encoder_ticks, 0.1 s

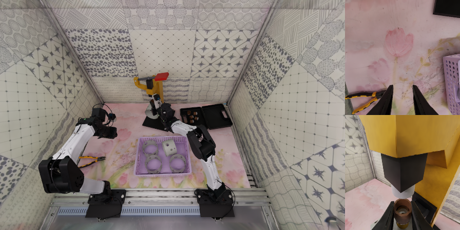R joints 36 125 90 34 0 -1, 532 71 237, 82 57 -2, 57 -82 1, 27. L joints 3 83 70 -58 3 11, 318 316 154, 32 -6 -95, -14 -99 1, 33. Camera -118 -60 895, 63 -1 -78, 0 -100 1
2454,3472,3078,2435,2050,2034,27,2085,2993,2844,1389,2082,2174,33

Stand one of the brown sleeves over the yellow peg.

2454,3479,3078,2431,2049,2039,0,2085,2993,2844,1389,2082,2174,32
